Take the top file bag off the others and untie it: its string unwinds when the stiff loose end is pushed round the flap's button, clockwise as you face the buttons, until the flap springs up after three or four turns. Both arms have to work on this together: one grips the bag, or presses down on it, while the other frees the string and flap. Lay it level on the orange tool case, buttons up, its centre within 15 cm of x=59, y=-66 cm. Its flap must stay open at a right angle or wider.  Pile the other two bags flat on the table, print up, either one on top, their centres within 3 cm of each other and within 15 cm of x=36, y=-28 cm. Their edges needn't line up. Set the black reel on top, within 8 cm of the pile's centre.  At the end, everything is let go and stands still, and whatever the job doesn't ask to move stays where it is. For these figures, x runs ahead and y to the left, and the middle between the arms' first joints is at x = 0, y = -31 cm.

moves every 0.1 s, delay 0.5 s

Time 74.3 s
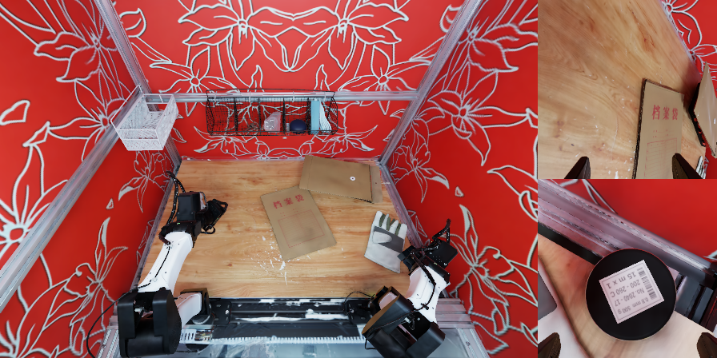C550 R639709312549583526548499412097 L454685362534564569561429536059

R502508501
R506515503
R509522504500501501500
R510526503
R506520501
R507516503
R508512504501500498500
R506514502
R505514501
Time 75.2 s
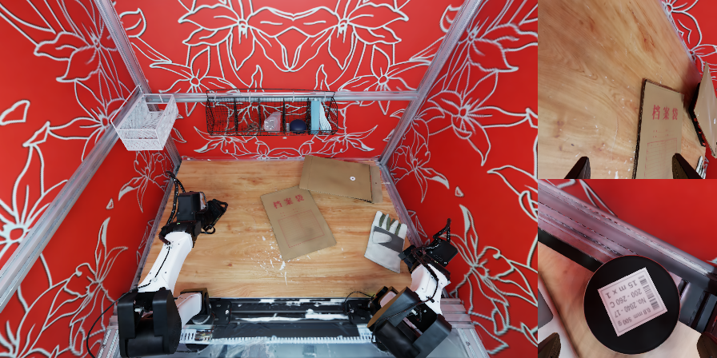C550 R642712313548584525547499412097 L454685362534564569561429536059

R505511501
R505511500
R505510500
R505509501
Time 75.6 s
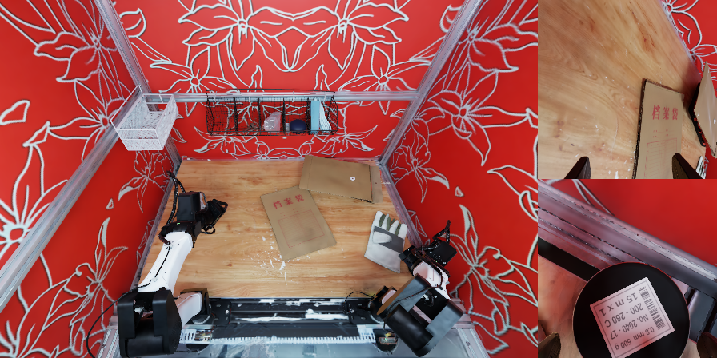C550 R644717315548584524547499412097 L454685362534564569561429536059

R505509501
R503506501
R502504500
R501502500
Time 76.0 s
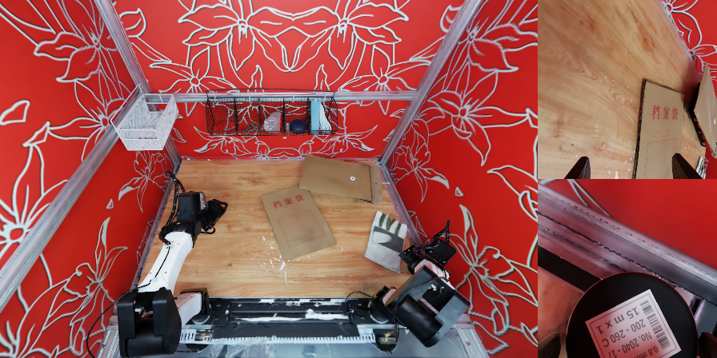C550 R646719316548584524546499411097 L454685362534564569561429536059

R500503499
R499503498
R499503498
R499504498
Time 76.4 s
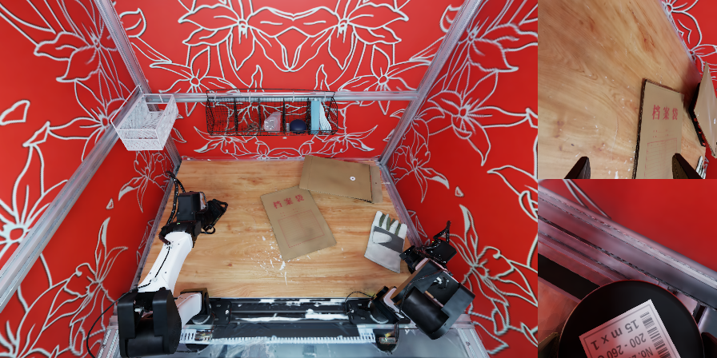C550 R648721317548585523546498411097 L454685362534564569561429536060

R498504498
R498504498
R497503498
R497503498
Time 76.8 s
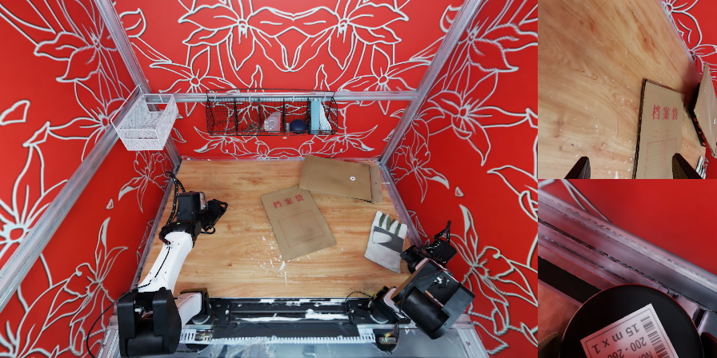C550 R648720317548584524546499411097 L454685362534564569561429536060

R498502498
R499501499
R498501499
R499501499
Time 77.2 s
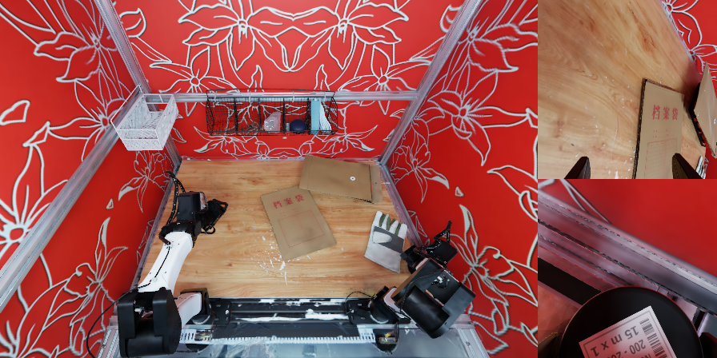C550 R649721317549584524547499412097 L454685362534564569561429536060

R499501499
R499501499
R499501499
R499501499
hold
R499501499
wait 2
R499501499
hold
R499501499500500500482
R499501499500500501481
R499501499499500500489
R499501499499500500488
R499501499499500500488
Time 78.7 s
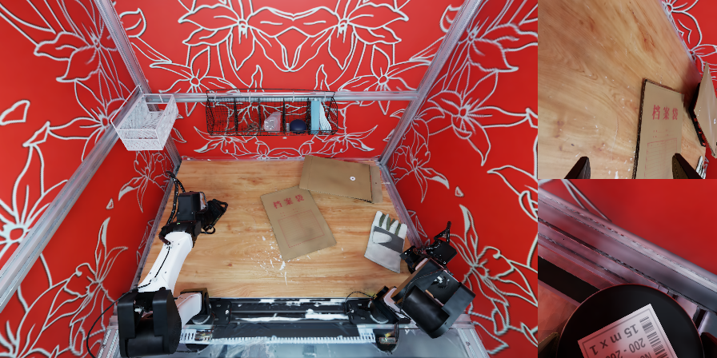C550 R648721317548584524547499412097 L454685362534564569561429536060

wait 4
R499493499
R500486498
R500469499
R504453502
R502437511502497497490
R498430518504493496490
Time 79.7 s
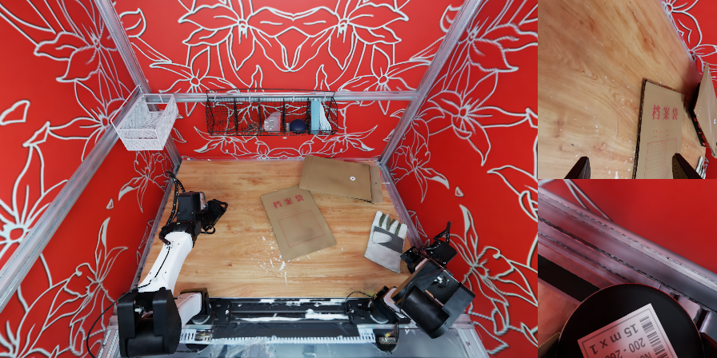C550 R648721317548584525547499412091 L454685362534564569561429536060

R476445531503481497490
R456461540502472498490
R442475547502466499490
R440477550503465499490
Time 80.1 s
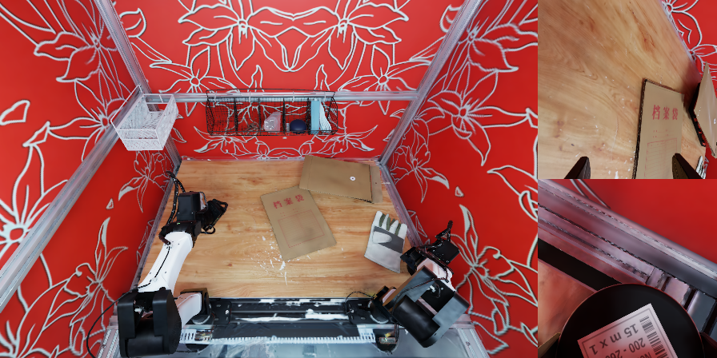C550 R645715315545587522547498412091 L454685362534564569561429536060

R442474552505467498490
R441472554508468498490
R439475553509471498490
R438479550509475499490
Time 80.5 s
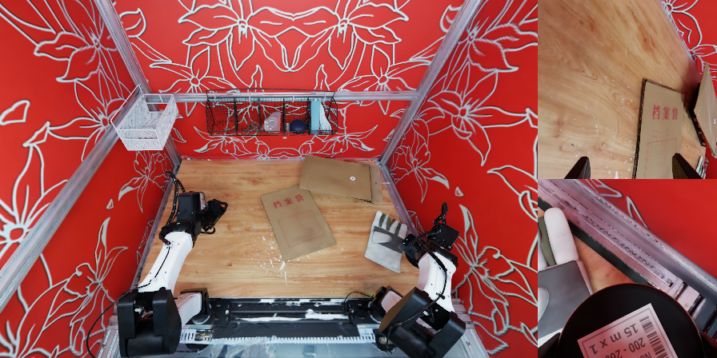C550 R636702323540586531565497424091 L454685362534564569561429536060

R436481549510478500490
R435479552512480501490
R432478554513481502490
R429478556514482503490
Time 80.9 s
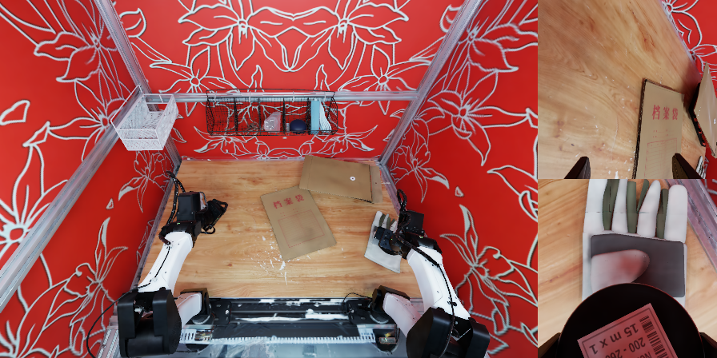C550 R613701335522588541591497458091 L454685362534564569561429536060

R426478557514482504490
R424479556514482505490
R421479556514481506490
R419479556513480506490
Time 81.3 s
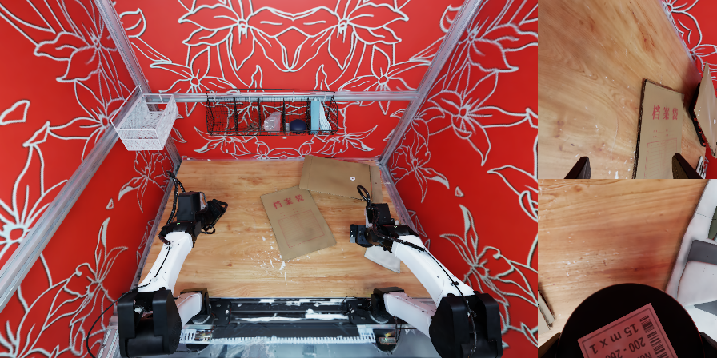C550 R590704343509590542599496489091 L454685362534564569561429536060

R416480554512478507490
R413481553511476508490
R421489546510478508490
R430498540509480508490
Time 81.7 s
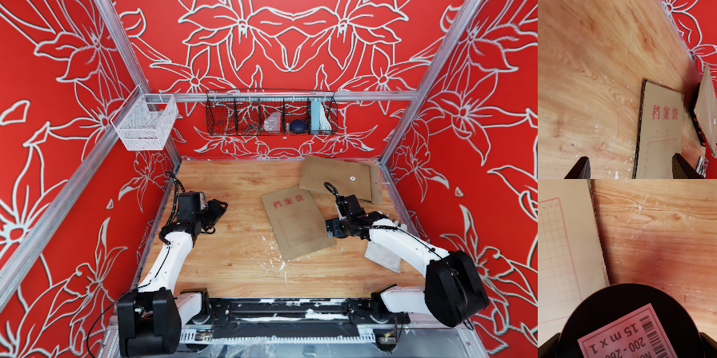C550 R568705353498590543599495513091 L454685362534564569561429536060

R451507529509486508490
R466511522508491508490
R476510519509495508490
R480514517508497508490
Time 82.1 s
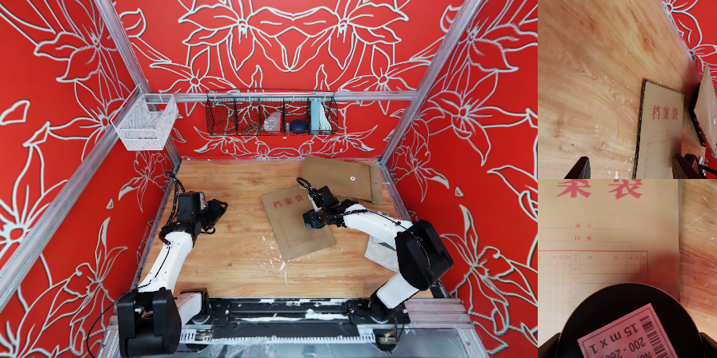C550 R546707365488590543594495535091 L454685362534564569561429536060

R482507515507498507490
R482499515507498507490
R484498512505498506490
R486498509504498505490
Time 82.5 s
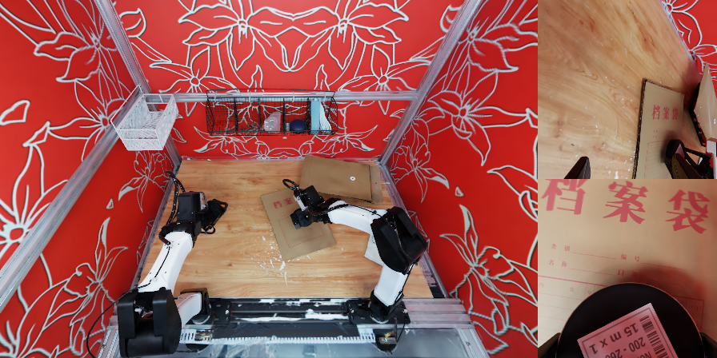C550 R536715369482589542589496546091 L454685362534564569561429536060

R487498508504498505490
R487498508503498505490
R488498506503498504490
R490497504502498503490
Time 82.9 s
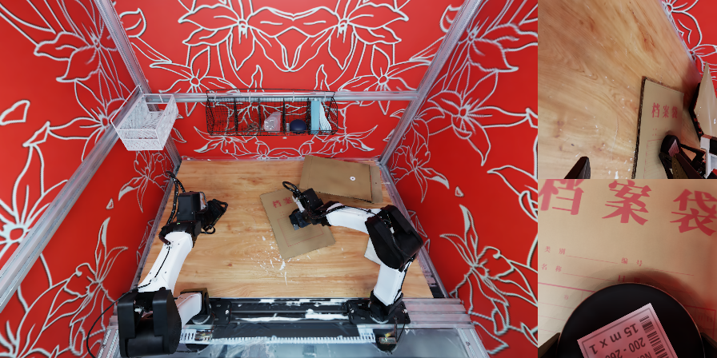C550 R535718371480587545589496546091 L454685362534564569561429536060

R492497503501498503490
R493497502
R494497501
R496497501
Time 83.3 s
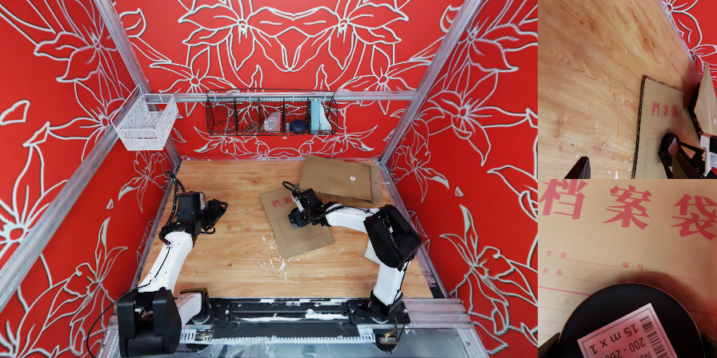C550 R533718373479586547589497546091 L454685362534564569561429536060

R497497501
R497497501
R498497501
R499497501
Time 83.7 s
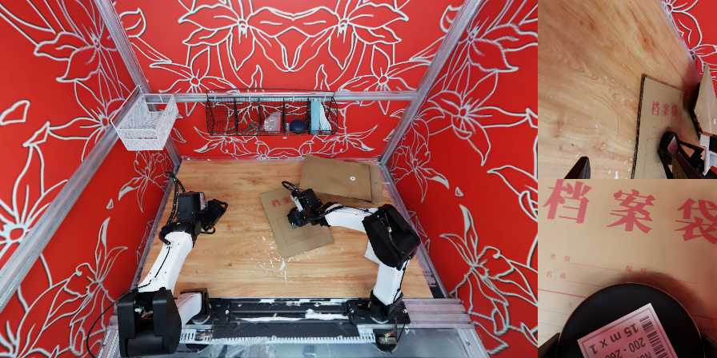C550 R532718373477585547588498547091 L454685362534564569561429536060

R500497502
R501497502
R501497503
R502498502
